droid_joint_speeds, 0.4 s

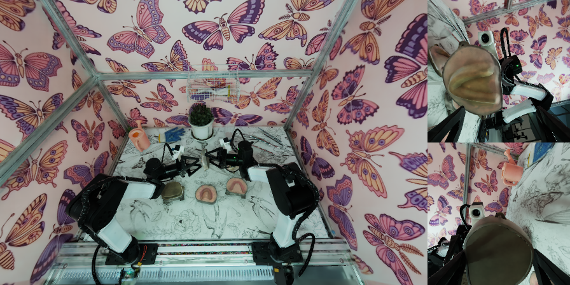R joints 19 108 52 44 -59 67, 373 -23 168, 19 98 -11, 19 -14 -97, 85. L joints -22 102 36 72 54 -80, 323 28 196, 25 -97 7, -25 1 97, 95. Camera -49 -48 798, 64 0 -77, -1 -100 -1

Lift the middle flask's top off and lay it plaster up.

[0.01, 0.09, -0.08, 0.40, 0.12, 0.31, 0.37, -0.05, 0.02, 0.03, -0.01, -0.05, 0.01, 0.00]
